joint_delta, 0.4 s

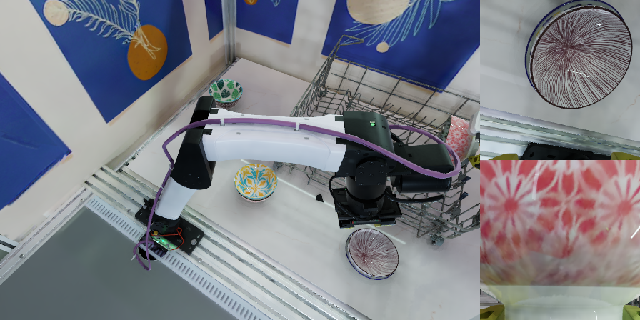R joints -2 112 128 -84 -27 -102, 426 -248 274, 34 44 -83, 88 16 44, 45. L joints -67 115 119 -75 1 -94, 179 -111 206, 12 -30 -95, 46 -83 32, 38. Camera -119 -10 707, 48 31 -82, 54 -84 -1

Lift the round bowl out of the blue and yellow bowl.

R497593608444626475455 L496514505441483492500
